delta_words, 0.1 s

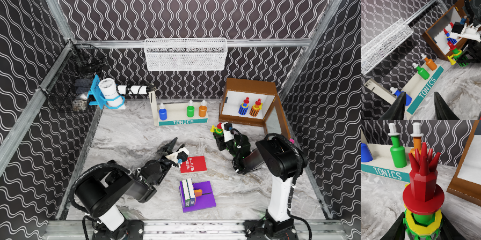R 197 824 566, -41 25 88, 91 1 42, 43. L -13 709 433, 52 -7 85, 66 66 -35, 41. Camera 888, -1 78 62, 100 1 0

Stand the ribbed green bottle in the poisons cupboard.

R right 32 up 27 away 28 tipaway 1 cw 13 close 11 L right 0 tipaway 0 close 1
